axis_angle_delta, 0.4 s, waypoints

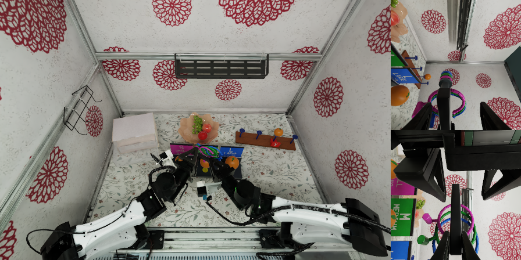R 222 7 280, 84 54 0, 0 0 100, 14. L 247 71 294, 85 -53 5, -3 4 100, 59. Camera -115 75 894, 63 -1 -78, 0 -100 0

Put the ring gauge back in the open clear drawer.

right position: 0.4 -0.7 -0.1; rotation: 0.02 0.00 -1.00 2.6; gripper: 0.0
left position: -0.7 0.1 -1.5; rotation: 0.73 0.66 -0.21 2.2; gripper: 6.0
